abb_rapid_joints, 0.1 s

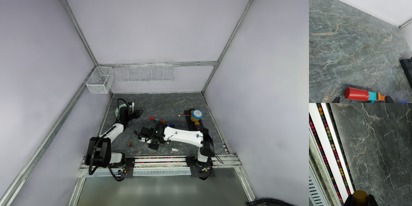R joints 74 104 93 -72 -2 -1, 93 53 144, 0 15 -99, 96 -27 -4, 15. L joints -7 79 39 12 30 -28, 376 168 157, 68 -60 -41, -27 -73 63, 42. Camera -108 38 889, 62 0 -78, -2 -100 -1
T_ROB_R: MoveAbsJ [74.3,103.8,93.1,-71.9,-1.8,-0.6], vmax, fine, tool0;
T_ROB_R: g_MoveTo 15.3;
T_ROB_L: MoveAbsJ [-7.3,79.3,39.4,12.1,29.9,-27.7], vmax, fine, tool0;
T_ROB_L: g_MoveTo 41.7;

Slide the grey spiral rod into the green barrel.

T_ROB_R: MoveAbsJ [71.5,93.9,85.5,-75.8,-3.7,3.4], vmax, fine, tool0;
T_ROB_R: g_MoveTo 0.0;
T_ROB_L: MoveAbsJ [-10.3,81.2,36.3,24.3,28.2,-39.5], vmax, fine, tool0;
T_ROB_L: g_MoveTo 42.3;
